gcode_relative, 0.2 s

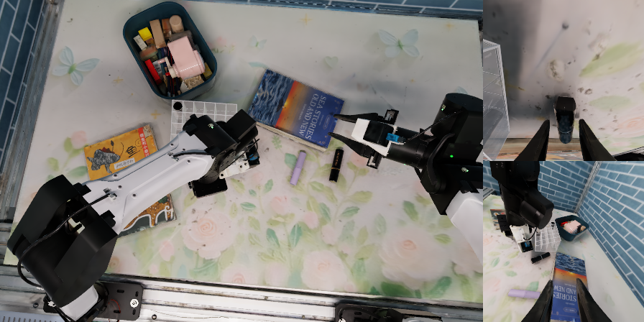R 363 -153 185, 33 89 -30, 92 -23 33, 27. L 273 103 20, -7 17 -98, -93 -37 0, 35. Camera 152 5 750, 23 2 -97, 9 -100 0

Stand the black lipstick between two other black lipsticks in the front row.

T1 G91 G1 X0.0 Y0.0 Z0.0 A0.0 B0.0 C0.0 S26.7
T2 G91 G1 X0.0 Y-0.2 Z-1.2 A0.5 B0.1 C0.0 S36.1
